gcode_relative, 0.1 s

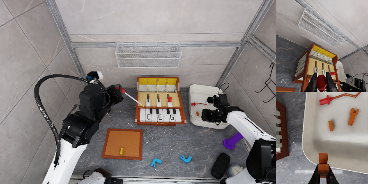R 397 -277 122, 44 12 -89, -4 -99 -15, 12. L 292 222 468, 94 -20 -26, 0 -79 61, 17. Camera -102 92 877, 67 7 -73, 8 -100 -2

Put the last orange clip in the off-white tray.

T1 G91 G1 X7.1 Y-11.4 Z-3.0 A-0.8 B2.6 C-0.5 S0.0
T2 G91 G1 X0.0 Y0.0 Z0.0 A0.0 B0.0 C0.0 S0.0
